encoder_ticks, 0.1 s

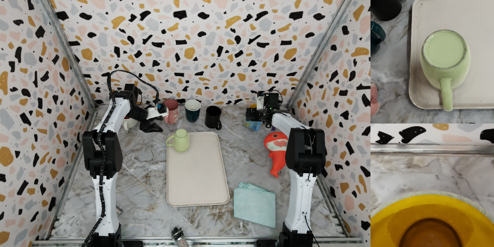R joints -3 133 102 -14 -3 -2, 613 -320 82, 71 3 -70, 3 -100 -1, 87. L joints -3 131 122 -69 44 84, 476 161 161, 10 -71 -70, -99 -3 -12, 59. Camera -120 64 882, 64 -2 -77, -1 -100 1
2017,3561,3212,1886,2014,2021,87,2012,3539,3431,1261,2550,2998,59

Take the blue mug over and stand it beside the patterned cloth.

2013,3565,3213,1879,2024,2030,46,2015,3571,3432,1209,2547,2993,59
